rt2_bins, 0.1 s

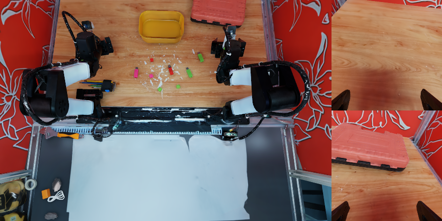R 352 -302 84, 90 -20 -39, -14 -97 19, 94. L 352 307 75, 82 11 -56, 15 -99 2, 94. Camera -131 -15 843, 19 0 -98, 1 -100 0

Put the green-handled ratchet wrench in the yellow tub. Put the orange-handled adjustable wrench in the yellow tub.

0 117 124 122 138 141 120 1 121 133 125 125 136 126 0
